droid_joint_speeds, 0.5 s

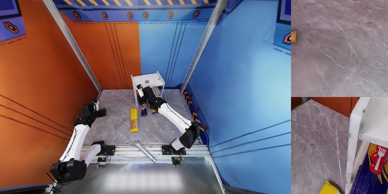R joints 41 87 86 -29 2 2, 355 -9 330, 69 54 -49, 61 -79 -1, 13. L joints 8 53 48 -38 1 0, 284 345 211, 72 10 -69, 14 -99 0, 87. Camera -127 -67 890, 65 0 -76, -1 -100 -1

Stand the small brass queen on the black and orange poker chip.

[-0.41, 0.48, 1.05, -0.47, -0.03, -0.02, 1.00, 0.00, 0.00, 0.00, 0.00, 0.00, 0.00, 0.10]
